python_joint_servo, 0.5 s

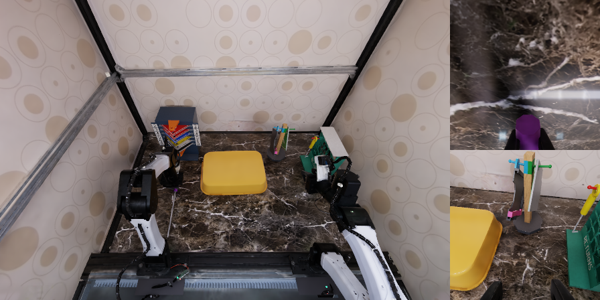R joints -3 41 38 -22 -11 -6, 287 -286 236, 90 15 -41, 17 -99 0, 40. L joints 0 108 72 -53 -1 0, 338 307 30, 0 1 -100, 0 -100 -1, 17. Camera -123 54 879, 64 0 -77, -1 -100 -1
right.servo_j([-0.045, 0.715, 0.656, -0.375, -0.185, -0.099])
right.gripper.move(0.040)
left.servo_j([0.003, 1.885, 1.251, -0.925, -0.016, -0.001])
left.gripper.move(0.017)

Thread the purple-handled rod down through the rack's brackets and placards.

left.servo_j([0.045, 1.381, 1.085, -0.779, 0.016, 0.047])
left.gripper.move(0.013)
